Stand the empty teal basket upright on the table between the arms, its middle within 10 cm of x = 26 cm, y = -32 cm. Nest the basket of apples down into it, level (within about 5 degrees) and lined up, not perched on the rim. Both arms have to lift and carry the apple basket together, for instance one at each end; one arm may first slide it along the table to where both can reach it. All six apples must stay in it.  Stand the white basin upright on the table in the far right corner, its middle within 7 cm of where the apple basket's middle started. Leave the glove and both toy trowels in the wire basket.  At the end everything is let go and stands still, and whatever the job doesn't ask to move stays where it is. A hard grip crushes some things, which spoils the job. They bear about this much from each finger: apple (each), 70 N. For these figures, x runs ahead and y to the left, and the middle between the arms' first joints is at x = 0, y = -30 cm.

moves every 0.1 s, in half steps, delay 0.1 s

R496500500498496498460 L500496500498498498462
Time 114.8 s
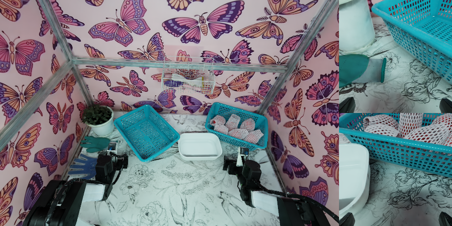C546 R590697356508544589600501491094 L433699363495541591599511500095

R492500501498492496460 L500492500497496494462
R484498502497482492478 L500480500491490487480
R474494503495472489500 L498462504490486481500
R463492504493460485500 L495448506485478474500
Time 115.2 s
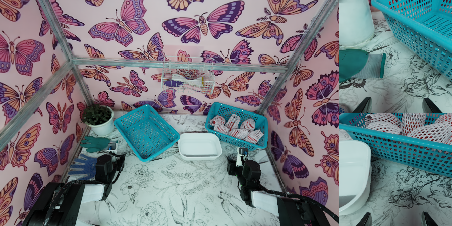C546 R589698356505546589600498495054 L433698362495545589600508502057

R459484508494454483500 L496452500477476470500
R455476511496448481500 L497466492469474465500
R451476509496444481500 L494478483465472464500
R447482505494442481500 L498488484461470464500
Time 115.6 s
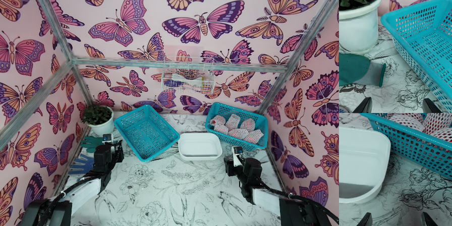C546 R584698356491551586598492515054 L433687365494550586599494511057

R445486502492442481500 L501490488461470464500
R446486501492442479500 L508492499463470464500
R448488499490442479500 L512500505465470464500
R446492495490442481500 L517514512463470464500
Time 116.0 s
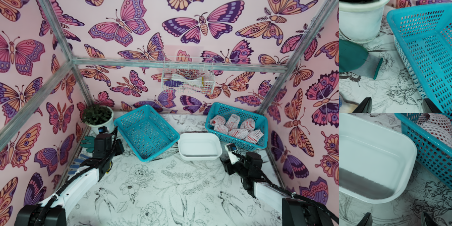C546 R578695358475555579590483540054 L434681367493562578594479525057

R444498492488442481500 L519518514463470464500
R445506488484442482500 L522510518466472462500
R443508486484440482500 L526506521468472463500
R439506484484440482500 L526504517469474465500
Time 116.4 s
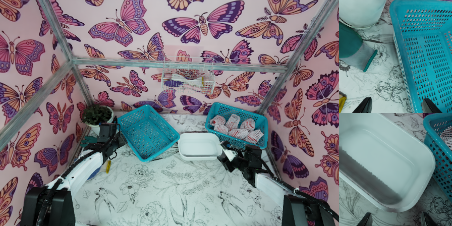C546 R573693359463562569575477562054 L437681372495574567585468541057

R438506482484440482500 L525508513471476467500
R438506480484440482500 L520510502474482475500
R440506480482440484500 L514512497478486480500
R442506476482440484500 L509510493485490488500
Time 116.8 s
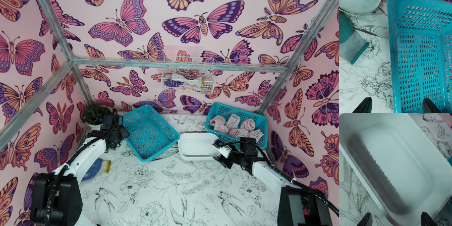C546 R566693361453570554554473580054 L440681377500581558575461553057

R444506474482440484500 L505508492489494493500
R447506470481444486500 L503506492492496495500
R453504469481450488500 L502502496
R459504468483456490500
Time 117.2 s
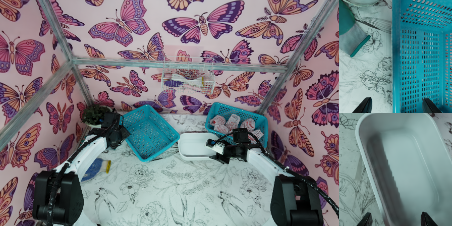C546 R559693362449577538529474592054 L441682376502584555572461557057

R469504469484468494500
R473504471486472497500
R472504475486474497500
R470502481486472495500
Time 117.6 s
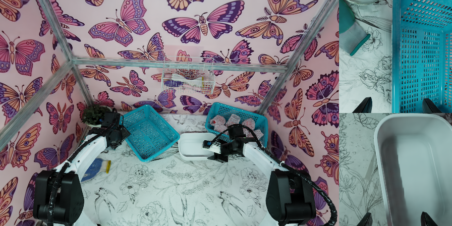C546 R556693360448581527513476596054 L441681376502584554572461558057

R474502481488478497500
R478502480488480497500
R482502478488482497500
R486502482488486497500
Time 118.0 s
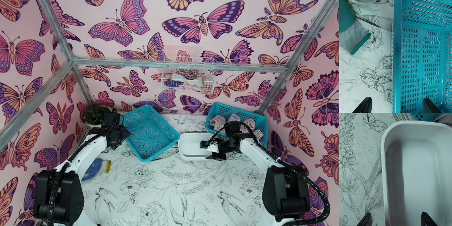C546 R553692360448583521504477597054 L441682376502585553571461558057

R488504483490490497500
R492504481490494499500
R492504483492496499500
R491504485492496499500
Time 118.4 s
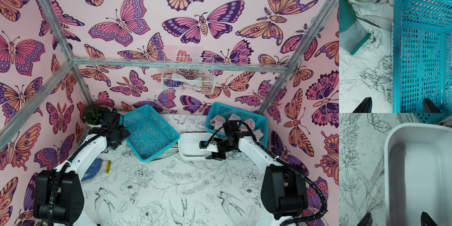C546 R552692360448583518500479598054 L441682376502584553571461558057

R493502489494496499500
R497502494
hold
hold
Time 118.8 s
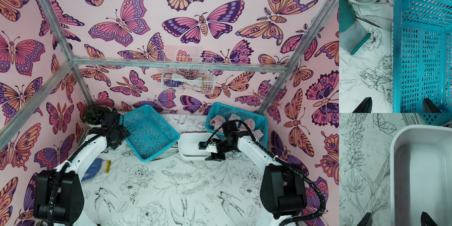C546 R551693358448584515498481598054 L441682376502584553571461558057

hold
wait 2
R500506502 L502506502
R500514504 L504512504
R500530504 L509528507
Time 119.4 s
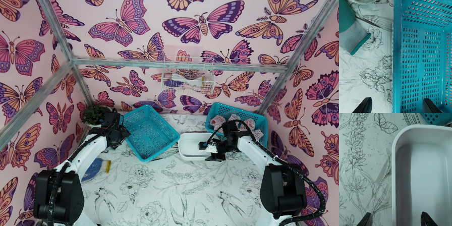C546 R551693358448584515498482598054 L441682376502585553571461558057

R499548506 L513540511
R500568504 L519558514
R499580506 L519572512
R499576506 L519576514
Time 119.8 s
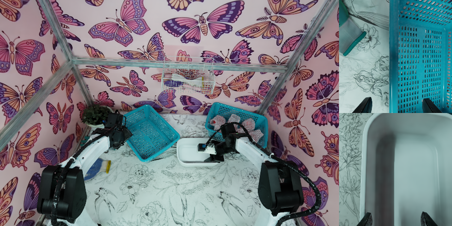C546 R551700359448584514498482598054 L444687378503585553572461558057

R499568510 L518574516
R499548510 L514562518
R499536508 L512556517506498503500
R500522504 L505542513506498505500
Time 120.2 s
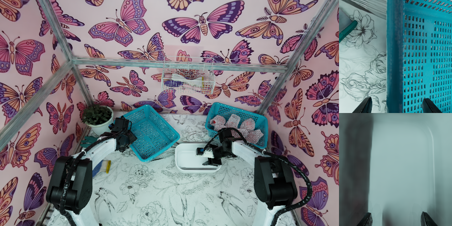C546 R551709360448584514498483599054 L448698380504585552572461558057

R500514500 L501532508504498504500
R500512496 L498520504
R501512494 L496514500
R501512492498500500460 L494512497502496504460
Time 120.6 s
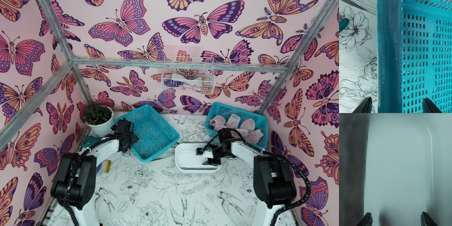C546 R551710361448584515498481598054 L449702382504584553572461557057

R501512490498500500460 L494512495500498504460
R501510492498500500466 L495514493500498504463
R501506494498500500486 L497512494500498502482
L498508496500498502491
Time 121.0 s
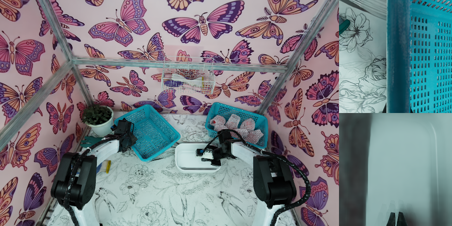C546 R551712360448584514498482598002 L448702382503584554572460557010

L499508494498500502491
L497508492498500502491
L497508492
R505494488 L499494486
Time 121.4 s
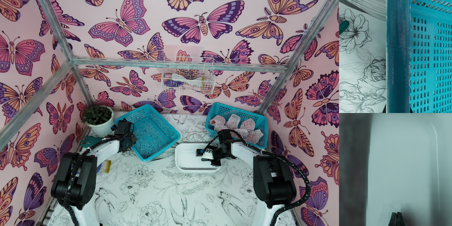C546 R551712360448584514498482598000 L448702382503583555572460557010

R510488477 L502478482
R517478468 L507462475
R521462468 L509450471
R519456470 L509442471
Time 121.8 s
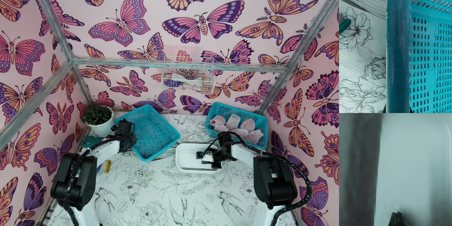C546 R551713356448585512497484599000 L449702381502584554571461558010

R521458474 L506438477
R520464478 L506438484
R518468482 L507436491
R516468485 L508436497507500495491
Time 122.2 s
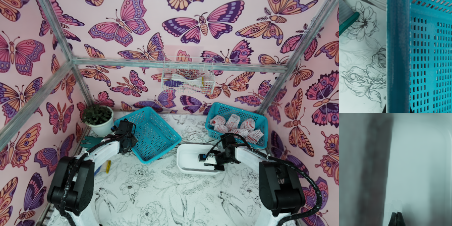C546 R553710352448585513497483599000 L449699377500586551573465559010

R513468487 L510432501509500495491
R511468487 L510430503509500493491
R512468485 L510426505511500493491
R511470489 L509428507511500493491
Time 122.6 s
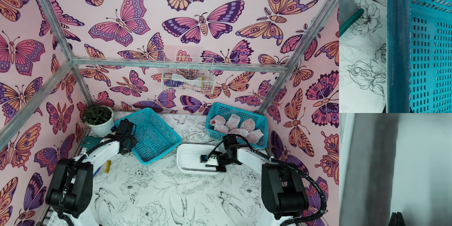C546 R555709349449585512497483599000 L450698374499587549573467560010

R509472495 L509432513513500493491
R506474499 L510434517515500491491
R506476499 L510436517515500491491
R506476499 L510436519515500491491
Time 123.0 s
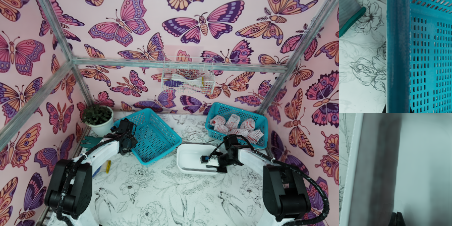C546 R555708348449585512496484599000 L450697373499588548573468560010

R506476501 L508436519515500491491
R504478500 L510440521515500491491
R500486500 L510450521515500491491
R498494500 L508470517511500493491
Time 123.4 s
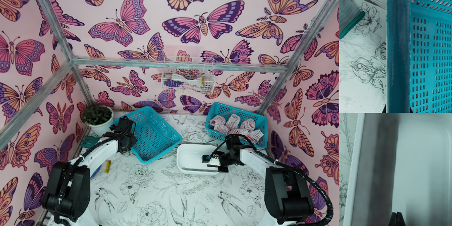C546 R556706349449585514497482598000 L450692374500586550573466559010

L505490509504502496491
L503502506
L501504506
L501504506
